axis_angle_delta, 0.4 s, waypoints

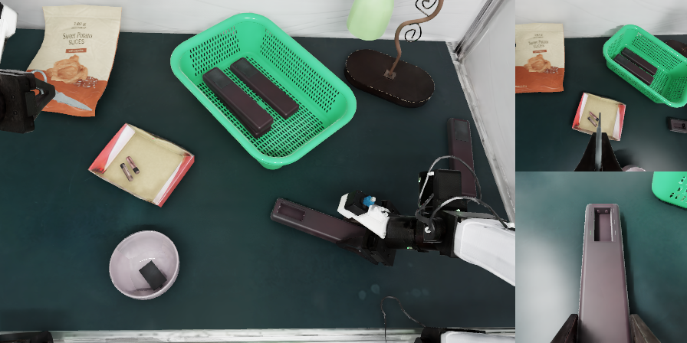R 234 -205 26, 25 67 -70, 93 -37 -2, 47. L 335 268 303, 69 -30 -66, -25 -95 18, 4. Camera -7 6 728, 47 -5 -88, -1 -100 5

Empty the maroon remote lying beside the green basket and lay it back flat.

right position: 0.2 0.0 -1.0; rotation: -0.08 -0.99 -0.11 0.8; gripper: 0.1
left position: 0.0 0.0 0.0; rotation: -0.03 0.09 -1.00 0.5; gripper: 0.0
